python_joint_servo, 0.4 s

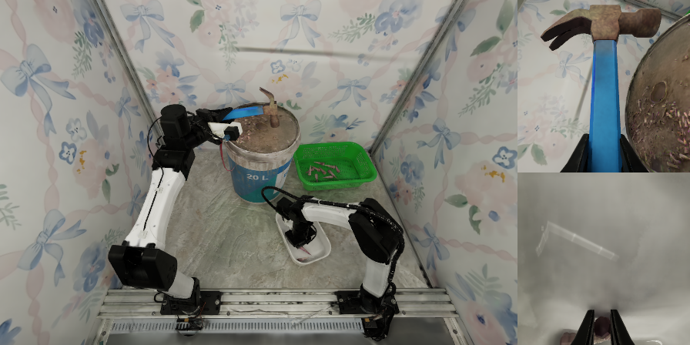R joints 45 110 69 -58 -2 15, 204 -95 16, -16 -9 -98, 49 -87 0, 14. L joints -5 87 95 -9 37 75, 439 164 478, 73 -68 -2, -20 -19 -96, 25. Camera -119 78 884, 63 -1 -78, 0 -100 1
right.servo_j([0.779, 1.922, 1.200, -1.019, -0.043, 0.266])
right.gripper.move(0.014)
left.servo_j([-0.088, 1.510, 1.656, -0.159, 0.651, 1.311])
left.gripper.move(0.025)

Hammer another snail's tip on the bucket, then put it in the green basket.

right.servo_j([0.779, 1.855, 1.295, -1.179, -0.043, 0.267])
right.gripper.move(0.000)
left.gripper.move(0.000)
